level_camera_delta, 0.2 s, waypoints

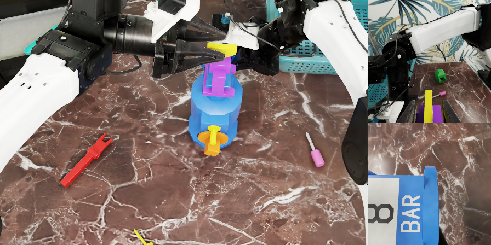R 90 759 463, -56 83 4, 9 2 100, 9. L 39 561 374, 99 14 -6, -7 2 -100, 33. Camera 857, -1 91 41, 100 1 0

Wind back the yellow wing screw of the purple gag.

R503501500499501499491 L502510502498500501501
